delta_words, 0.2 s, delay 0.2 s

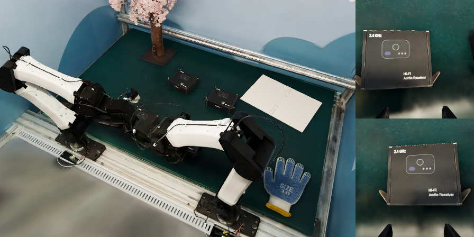R -3 816 543, 21 81 55, 88 8 -46, 54. L -170 804 638, 39 81 43, 83 -11 -55, 54. Camera 899, 0 77 63, 100 0 0

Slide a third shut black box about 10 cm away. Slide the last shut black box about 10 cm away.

R right 2 near 4 cw 1 tipright 2 open 1 L left 17 down 9 away 4 tipaway 1 ccw 2 tipleft 2 close 1
